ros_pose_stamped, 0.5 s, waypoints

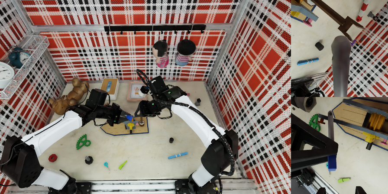R 282 -35 249, 10 65 -76, 35 -73 -58, 31. L 295 26 210, 19 -79 -59, 65 -34 68, 21. Camera -133 -64 879, 64 0 -77, -1 -100 -1
right_pose: {position: {x: 0.2823, y: -0.0355, z: 0.2492}, orientation: {x: -0.925, y: -0.150, z: -0.108, w: 0.333}}
right_gripper: {position: 0.0312}
left_pose: {position: {x: 0.2954, y: 0.0264, z: 0.2098}, orientation: {x: 0.816, y: 0.357, z: -0.078, w: 0.448}}
left_gripper: {position: 0.0211}

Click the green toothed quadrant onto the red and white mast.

right_gripper: {position: 0.0314}
left_pose: {position: {x: 0.3066, y: 0.0122, z: 0.2106}, orientation: {x: 0.807, y: 0.321, z: -0.065, w: 0.491}}
left_gripper: {position: 0.0000}
